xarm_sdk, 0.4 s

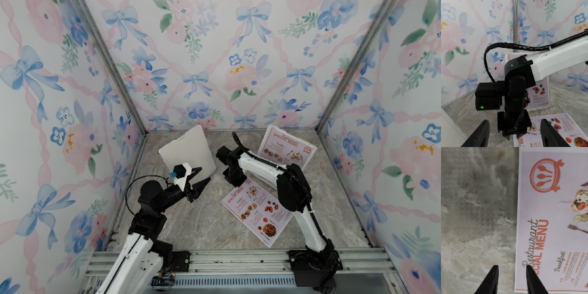R 329 7 51, 2 2 -100, -69 -72 -3, 28. L 227 135 310, 60 -80 0, -80 -60 1, 52. Camera -116 64 885, 64 1 -77, -1 -100 -2
right.set_servo_cartesian([328.8, 7.2, 51.1, -178.5, -0.2, -43.5])
right.set_gripper_position(260)
left.set_servo_cartesian([226.7, 134.8, 310.3, 105.4, -89.6, 21.6])
left.set_gripper_position(480)

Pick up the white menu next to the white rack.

right.set_servo_cartesian([323.4, 1.8, 41.0, -181.0, 0.1, -44.6])
right.set_gripper_position(253)
left.set_servo_cartesian([226.5, 134.6, 310.5, 106.0, -89.7, 21.0])
left.set_gripper_position(476)
